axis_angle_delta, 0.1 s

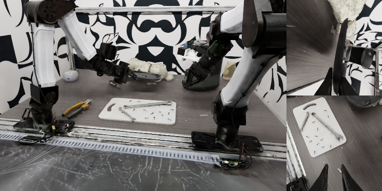R 200 -200 136, 23 50 -84, 91 -42 0, 28. L 370 56 91, 67 -60 -44, 33 -29 90, 10. Camera -550 -138 393, 91 15 -39, 16 -99 0

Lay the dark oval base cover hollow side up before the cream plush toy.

right position: 0.0 0.0 0.0; rotation: 0.78 0.56 0.28 0.1; gripper: 2.8
left position: -0.2 0.1 -1.8; rotation: 0.06 0.43 -0.90 0.1; gripper: 0.0
